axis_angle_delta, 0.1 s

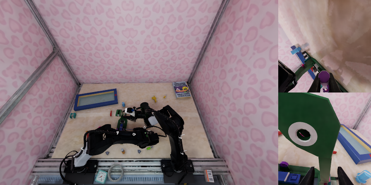R 328 48 99, 13 98 -17, 97 -9 24, 40. L 225 -36 38, 69 29 -66, -70 6 -71, 15. Camera -114 -80 884, 64 1 -77, 0 -100 -2

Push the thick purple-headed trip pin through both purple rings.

right position: 0.3 1.3 -0.9; rotation: -0.12 0.60 0.79 0.9; gripper: 4.1
left gripper: 0.0
